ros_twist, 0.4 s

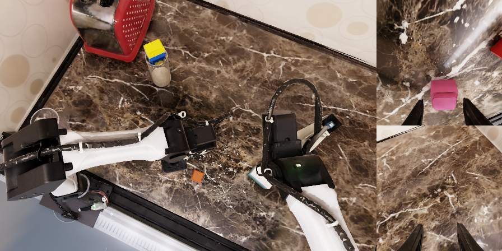R 355 -206 153, 60 -35 -72, -50 -87 1, 44. L 191 85 35, -6 7 -100, -81 -59 1, 50. Camera 130 -3 771, 23 11 -97, 41 -91 -1

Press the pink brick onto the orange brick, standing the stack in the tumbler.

right_twist: {linear: {x: 0.001, y: 0.000, z: 0.001}, angular: {x: 0.00, y: 0.00, z: 0.00}}
right_gripper: {position: 0.045}
left_twist: {linear: {x: -0.007, y: 0.008, z: -0.012}, angular: {x: 0.02, y: 0.02, z: 0.00}}
left_gripper: {position: 0.050}
